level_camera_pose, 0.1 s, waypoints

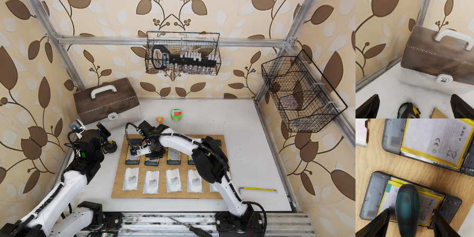R -121 849 435, -21 97 16, -27 -21 94, 58. L -384 671 447, -47 30 83, 80 -25 54, 92. Camera 894, 1 79 61, 100 -1 0
R470712359479597516473479594058 L404668362453530583580475554092

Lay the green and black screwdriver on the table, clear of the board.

R470713359480597516474479594043
